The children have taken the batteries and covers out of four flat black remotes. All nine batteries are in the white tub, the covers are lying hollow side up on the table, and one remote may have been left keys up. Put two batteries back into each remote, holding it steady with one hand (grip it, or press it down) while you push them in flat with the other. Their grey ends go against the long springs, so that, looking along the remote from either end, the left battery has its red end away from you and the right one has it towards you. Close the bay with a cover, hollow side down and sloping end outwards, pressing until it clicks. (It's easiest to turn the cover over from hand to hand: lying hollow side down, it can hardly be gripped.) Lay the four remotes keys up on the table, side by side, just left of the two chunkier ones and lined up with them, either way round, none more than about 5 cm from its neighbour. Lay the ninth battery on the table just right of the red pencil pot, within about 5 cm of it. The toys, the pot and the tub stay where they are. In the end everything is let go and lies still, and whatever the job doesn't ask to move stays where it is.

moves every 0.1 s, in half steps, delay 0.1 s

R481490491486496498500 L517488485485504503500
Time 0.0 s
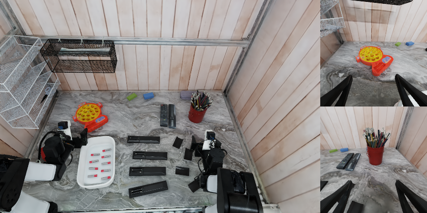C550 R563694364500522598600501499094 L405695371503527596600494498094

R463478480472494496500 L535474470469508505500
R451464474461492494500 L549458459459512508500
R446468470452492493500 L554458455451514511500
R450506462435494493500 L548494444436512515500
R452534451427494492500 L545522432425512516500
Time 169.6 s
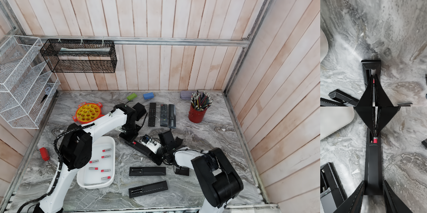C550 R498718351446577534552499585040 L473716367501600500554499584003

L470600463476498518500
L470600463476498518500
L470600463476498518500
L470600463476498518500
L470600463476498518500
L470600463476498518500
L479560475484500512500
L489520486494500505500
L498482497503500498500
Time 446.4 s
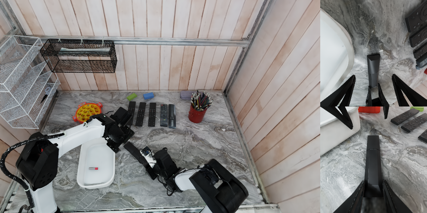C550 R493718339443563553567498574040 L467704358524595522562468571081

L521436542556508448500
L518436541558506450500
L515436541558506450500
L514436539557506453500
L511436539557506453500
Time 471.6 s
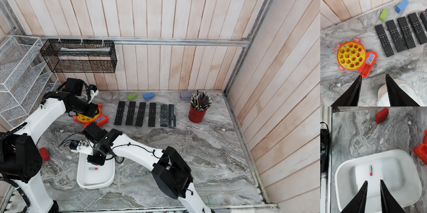C550 R433695333445583505506498600027 L424683391519587545593499463052

R484496489499490506500
R487496489499492506500
R491498492498494504500
R495498496
hold
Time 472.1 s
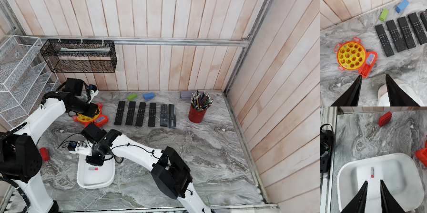C550 R431695331443582502502499600027 L424683391519587546593499463052

hold
hold
hold
R497522500
R493546498502498499500
R492570496
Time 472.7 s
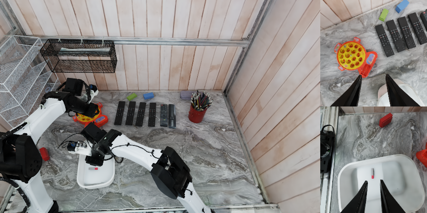C550 R430695331442581502502499600027 L424683391519587546593499463052

R496590491499496496500
R500572490499496496500
R500560493
R499548496
R501548494
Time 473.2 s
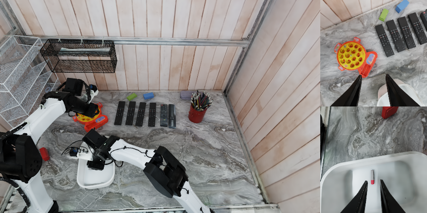C550 R429706331443582501500499600027 L424683391519587546593499463052

R505552494
R507550492
R507538492
R507532492
R507532492
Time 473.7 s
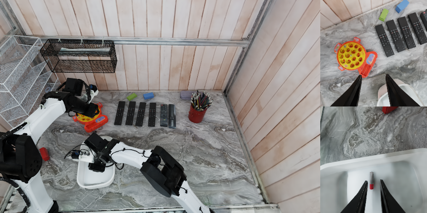C550 R429712331442581502500498600027 L424683391519587546593499463052

R508534491
R510540490
R510540490496500495500
R510532490
R510526490
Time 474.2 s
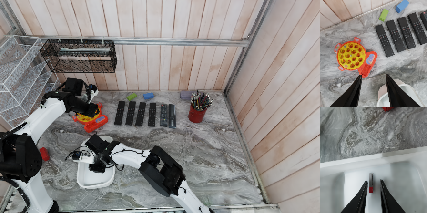C550 R428716332441581502500498600027 L424683391519587546593499463052

R513520491
R513518491
R513520491496500495500
R513518491496500495500
R511516492
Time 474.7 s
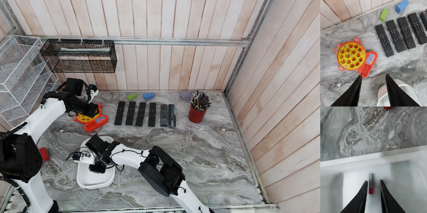C550 R429717331442581501500498600027 L424683391519587546593499463052

R506508495
R502502496
hold
hold
R502500499500500500472
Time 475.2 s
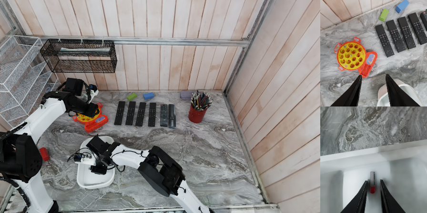C550 R429718330443582501500499600027 L424683391519587546593499463052

R502500499500500500472
R500500500500500500490
R500498500500500500491
R500498500500500500491
R500498500500500500491
R500478500
R500456500
R500442500
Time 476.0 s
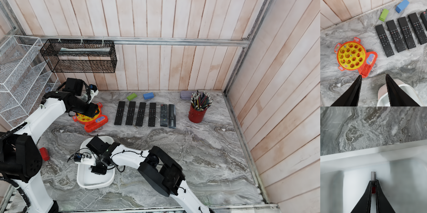C550 R430718330443582500499499600009 L424683391519587546593499463052

R500428500
R498400501501506502491
R498376504502512503491
R498354507504518505491
R499376508504516505491
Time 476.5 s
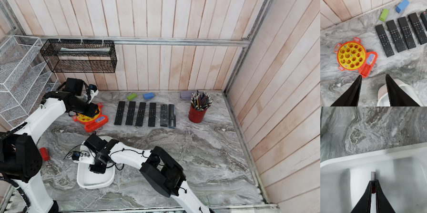C550 R430712329445584499501502600009 L424683391519587546593499463052

R526392515504522502491
R556414518502528499491
R574420523499530496491
R587434528500532497491
R593448536502534499491
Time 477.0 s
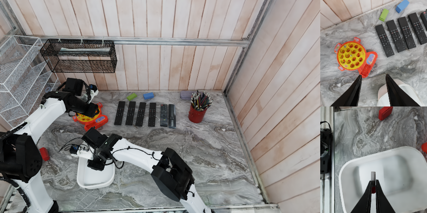C550 R436696329445583504511502599009 L424683391519587546593499463052

R604468537502534499491
R572472534503526500491
R563468535506526505491
R564464537508526507491
R583468536506530505491
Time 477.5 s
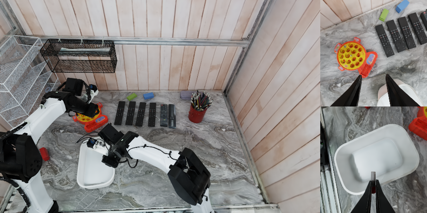C550 R453696331450586509526505597009 L424683391519587546593499463052

R562462537509526506491
R560460541510526507491
R566466539510526507491
R584474537506528505491
R565470534508524504491
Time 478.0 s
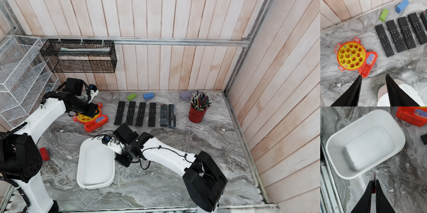C550 R466695334451586515537505593009 L424683391519587546593499463052

R563468538509526506491
R568472535509526506491
R585478532506528505491
R567474533509524506491
R565470534510524507491
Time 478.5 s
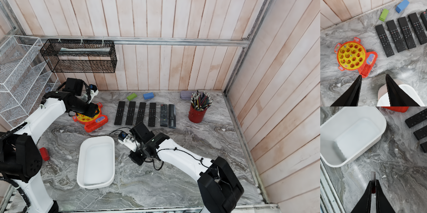C550 R481695338454586521549505587009 L424683391519587546593499463052

R568474532509524506491
R585478532506526505491
R567476530506522505491
R565476527508522507491
R568480522506520505491
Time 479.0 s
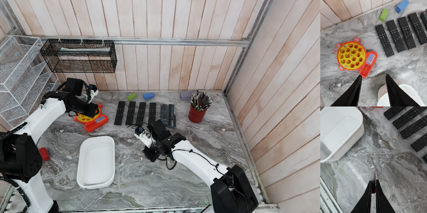C550 R495694343456585529562504579009 L424683391519587546593499463053

R581482522506522505491
R565480524506518505491
R563480525506518505491
R567484523506516505491
R581484525506520505491
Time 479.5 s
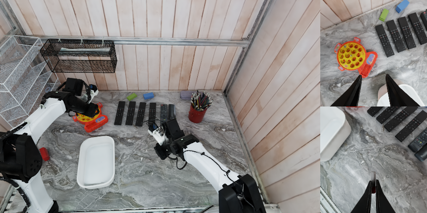C550 R509693346459584535572506569009 L424683391519587546593499463053

R564482523508516504491
R559480529509514506491
R561482532508514507491
R574484540508518507491
R559484533508514504491
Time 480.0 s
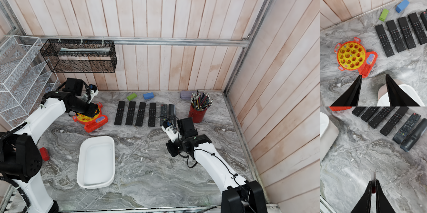C550 R524693352462583542581508558009 L424683391519587546593499463053

R553484535508512504491
R557486540509512506491
R570486548508516507491
R559486543508514504491
R554480547509512506491
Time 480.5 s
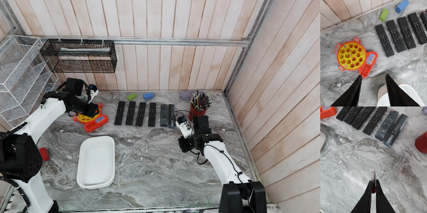C550 R536694356465582545587510549009 L424683391519587546593499463053

R559472553512514506491
R571470562513518508491
R561474552514514505491
R557474550514512505491
R561474552512514506491
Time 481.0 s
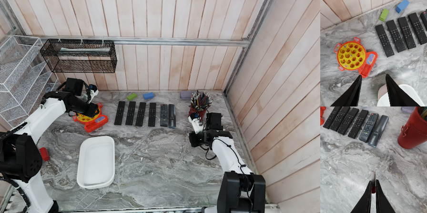C550 R548694362468580550592512538009 L424683391519587546593499463053

R574474560512518506491
R562474551512514503491
R561474549512514503491
R564474550512514506491
R578474559513518508491
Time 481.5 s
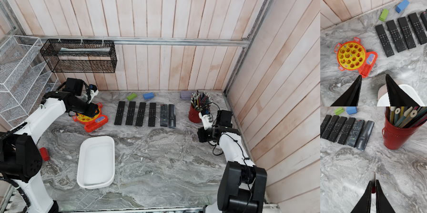C550 R560694370471578555595515528009 L424683391519587546593499463053

R566476549512516506491
R564476547512516506491
R565474551512516509491
R578472559513520511491
R567474547510518507491
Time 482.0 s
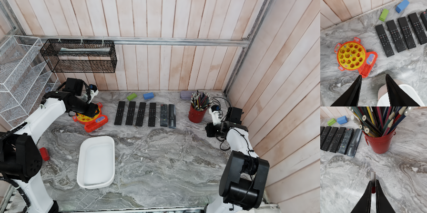C550 R572694377474576559596518520009 L424683391519587546593499463053

R568482545510518507491
R567488547512518509491
R579492556513522511491
R570518548513524511491
R556538538514524512491
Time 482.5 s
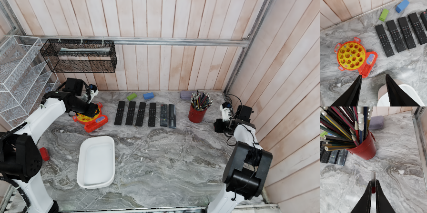C550 R584696383477573564597523508009 L424683391519587546593499463053

R537554533516524511491
R517548550512518509491
R504530576511512504491
R504504586513508501491
R502486593515506497491
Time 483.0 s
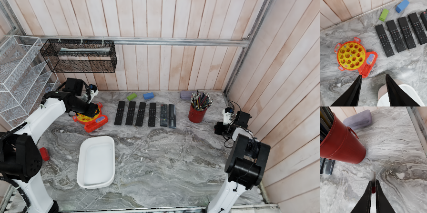C550 R588710389479571567595530498009 L424683391519587546593499463053

R506480585514508495491
R511486576511508494491
R510492564506508495491
R511492549505508496491
R512494541506508495491
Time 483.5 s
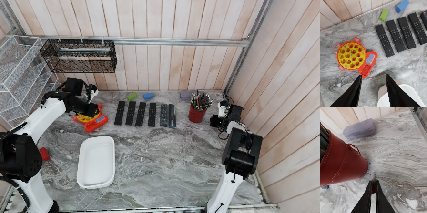C550 R585711403479569569595530500009 L424683391519587546593499463053

R513494535508508494491
R515496534508508494491
R514494537511506494491
R516490538512506493491
R514488539512506493491
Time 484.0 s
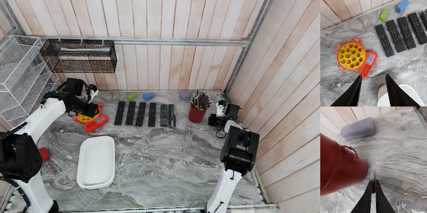C550 R584714405479569570596530499009 L424683391519587546593499463053

R514488539512506493491
R515484534511506494491
R517482530511506494491
R519480526509506496491
R518478524508506494491
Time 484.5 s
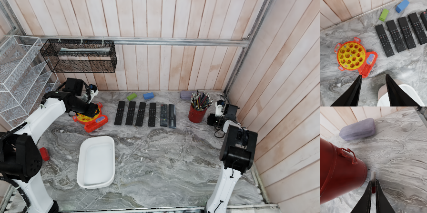C550 R584715407480568571596529500009 L424683391519587546593499463053

R517480523508506494491
R517482523508506494491
R514484519506504495491
R509490513505504496491
R505496506
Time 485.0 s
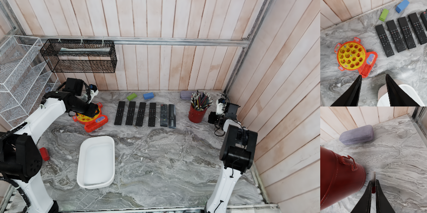C550 R586712410483566573596527499009 L424683391519587546593499463053

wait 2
R498502497
R498502497
R498502497
R498502497
R498504497
R498502497
R499502496
R499504496
R499504496
R499502496
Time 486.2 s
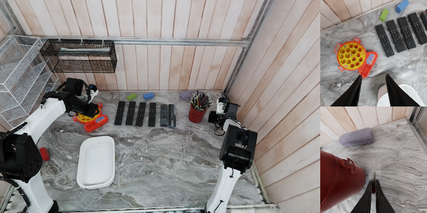C550 R586712411484565574597526498009 L424683391519587546593499463053

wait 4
R500506500498498501491
R499512498
R499518498497498502491
R499524498495498504491
R499530496495498504491
R499532496492498503491
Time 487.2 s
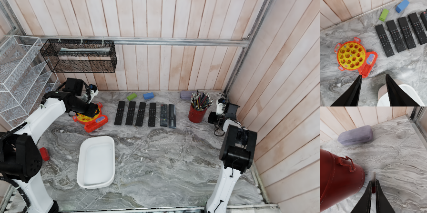C550 R586714410484566573596527498009 L424683391519587546593499463053

R498528497495498504491
R499520498
R499514498
R500510500
R500510500
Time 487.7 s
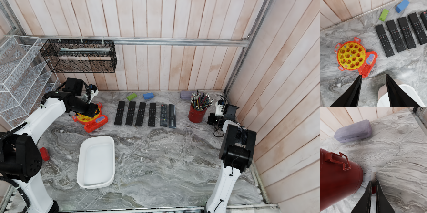C550 R586717409483567572596527497009 L424683391519587546593499463053

R500510500
R500510500
R500508500
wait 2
R500496503
R500496503500500500514
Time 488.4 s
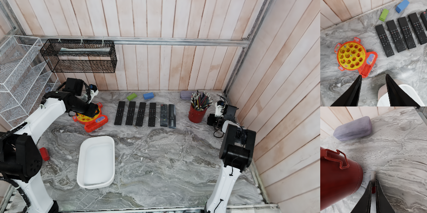C550 R585718409482568571596528498009 L424683391519587546593499463053

R501496502500500500507
R501496502500500500505
hold
hold
hold
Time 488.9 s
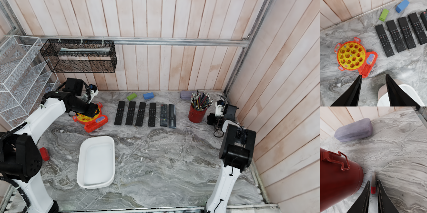C550 R585717410481567572596528498016 L424683391519587546593499463053

hold
hold
hold
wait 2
R500500500499500498510
R500500500500500500510
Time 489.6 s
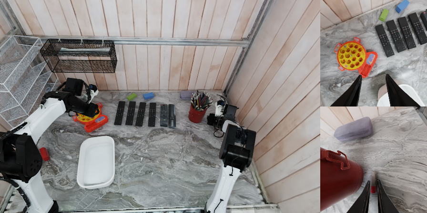C550 R585718409481568571596529498018 L424683391519587546593499463053

R501500502500500500506
hold
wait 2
R501482494
R503462490
R506442481
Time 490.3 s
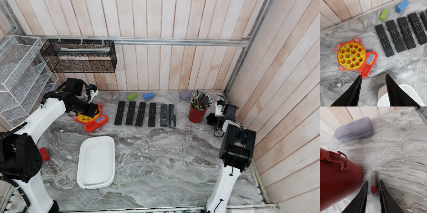C550 R585718409481569570596529498025 L424683391519587546593499463053

R511418474
R518404454506500495500
R521404437509500496500
R517424428506500498500
R507454442
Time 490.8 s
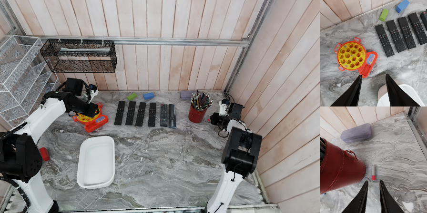C550 R588708403482568571596528497025 L424683391519587546593499463053

R502468452
R498474454
R498470454
R502462459
R502460466
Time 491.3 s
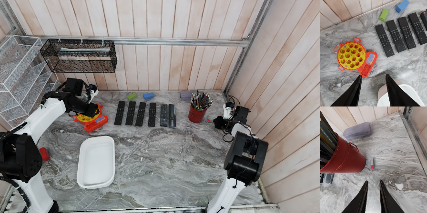C550 R590704394482569570596529496025 L424683391519587546593499463053

R497466470
R496472471
R496474471
R497474470
R498474474
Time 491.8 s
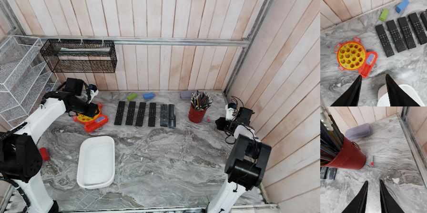C550 R591702391482569570596529496025 L424683391519587546593499463053

R496476478
R495478484
R494482485
R492482486
R494482485
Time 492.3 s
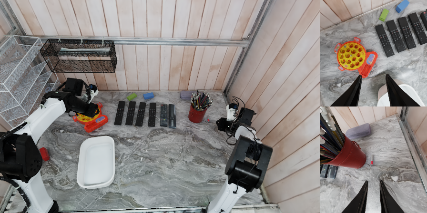C550 R591701389482569570596529497025 L424683391519587546593499463053

R494482489
R499486496
R499496498
R499504498
R499506498
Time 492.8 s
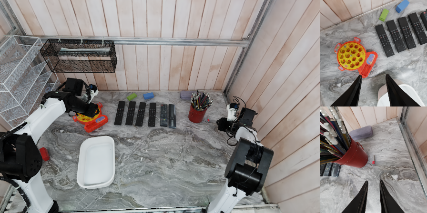C550 R591698388482567572596529498025 L424683391519587546593499463053

R499504498
hold
hold
hold
hold
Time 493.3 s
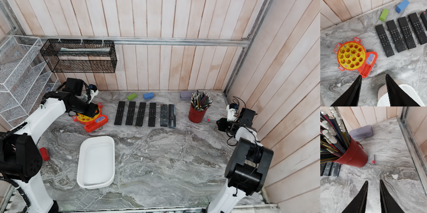C550 R590699388482567571596529498025 L424683391519587546593499463053

hold
hold
hold
hold
hold
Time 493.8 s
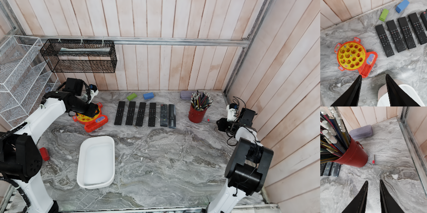C550 R590699388481567571596529498025 L424683391519587546593499463053

done
